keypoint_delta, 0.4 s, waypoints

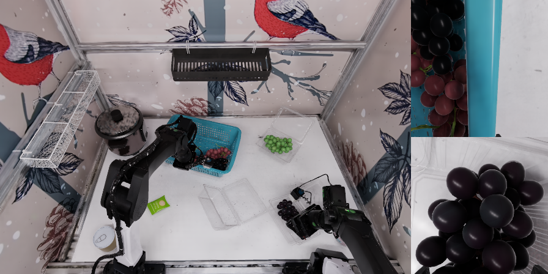R 331 834 288, -32 89 32, 85 12 51, 73. L -70 786 501, 18 97 18, -29 23 -93, 14. Camera 885, -1 77 64, 100 1 0

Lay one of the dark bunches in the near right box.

R509448476495501484509507492 L492501496487507465493497528
